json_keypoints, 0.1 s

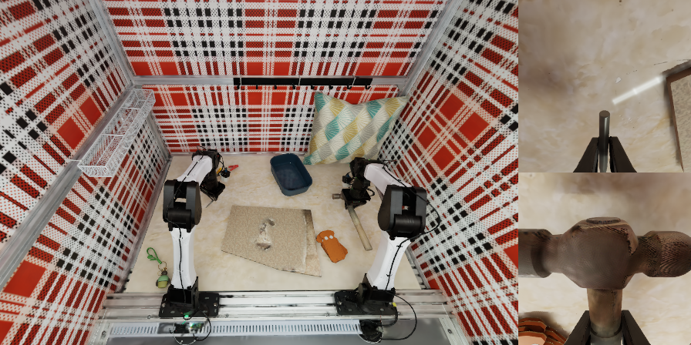R 366 -346 65, -9 -3 -100, 6 -100 3, 23. L 415 267 65, -8 2 -100, -54 -84 3, 8. Camera -123 75 884, 64 -1 -76, -1 -100 1
{"right": {"points": [376.5, -342.4, 184.1, 364.4, -324.9, 64.1, 367.0, -367.6, 65.2]}, "left": {"points": [424.2, 264.7, 184.3, 407.2, 255.5, 65.1, 422.1, 278.8, 64.4]}}

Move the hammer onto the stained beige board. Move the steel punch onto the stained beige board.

{"right": {"points": [355.4, -268.1, 206.1, 353.8, -258.6, 86.0, 351.3, -278.4, 86.2]}, "left": {"points": [400.1, 254.2, 206.8, 394.5, 245.8, 86.8, 404.6, 263.1, 86.8]}}
